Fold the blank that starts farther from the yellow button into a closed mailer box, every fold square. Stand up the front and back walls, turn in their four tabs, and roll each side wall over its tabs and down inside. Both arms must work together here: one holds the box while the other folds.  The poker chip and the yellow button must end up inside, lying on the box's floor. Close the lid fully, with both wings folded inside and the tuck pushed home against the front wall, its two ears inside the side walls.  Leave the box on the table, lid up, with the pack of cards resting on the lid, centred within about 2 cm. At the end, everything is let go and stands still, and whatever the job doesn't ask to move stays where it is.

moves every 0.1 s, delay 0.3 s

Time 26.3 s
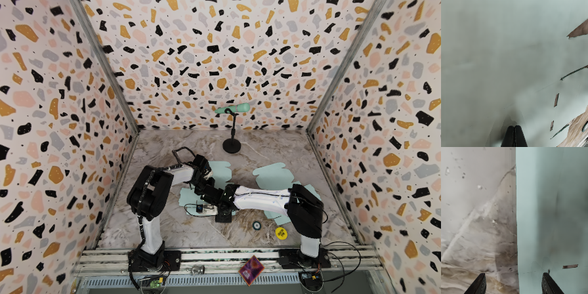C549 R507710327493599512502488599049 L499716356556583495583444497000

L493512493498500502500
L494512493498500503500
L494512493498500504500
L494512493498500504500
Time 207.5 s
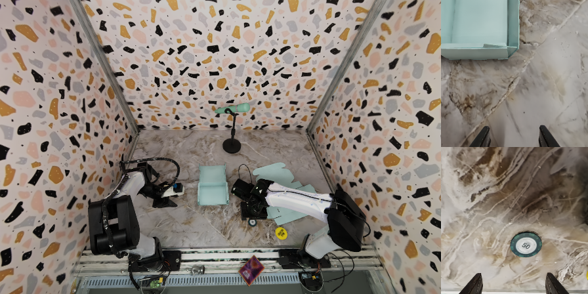C549 R543706321501600499600499505056 L456698337561579502506498400041

R498519503
R499518503
R500517502
R500514502
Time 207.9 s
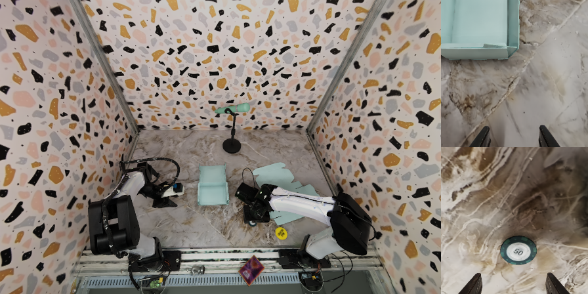C549 R543710322499600501600501505056 L456698337561579502506498400041

R501513501
R502512500
R504512498
R504512498
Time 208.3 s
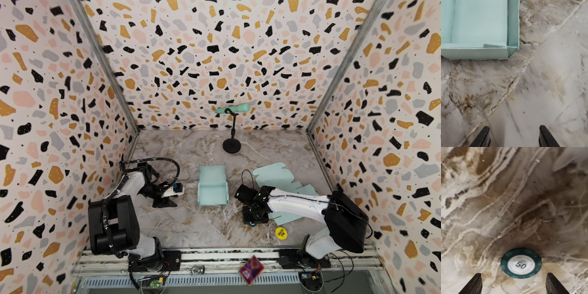C549 R542713322498600501600502506056 L456698337561579502506498400041

R504510499
R503507499
R503506499
R503505499
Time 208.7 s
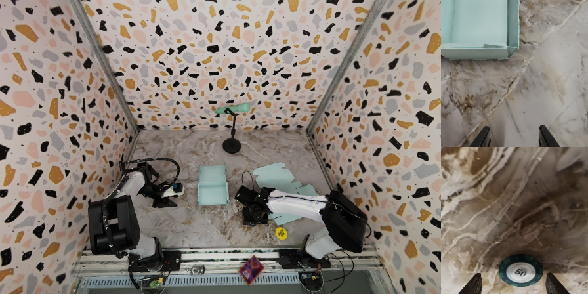C549 R542715322498600501600502506056 L456698337561579502506498400041

R503505499
R503505499
R503504499
R502503499
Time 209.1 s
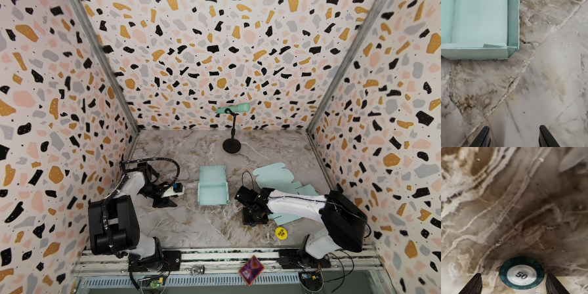C549 R542715322498600501600502506056 L456698337561579502506498400041

hold
hold
hold
hold
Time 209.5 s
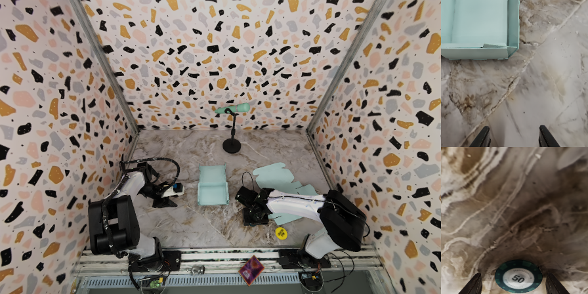C549 R543717321498600500600502506056 L456698337561579502506498400041

R500501500
R501502500
R501503500
R500504500
R500504500
R500503500
R501503500
R500503500
R500503500
R500503500
R500503500
R500503500
R500503500
R501503500
R501503500500500498500
R501503500501500496500
R501503500501500496495
R501503500501501496495
R501503501501501497495
R499502501501501498495
R499502501501501498495
R499502501501501498495
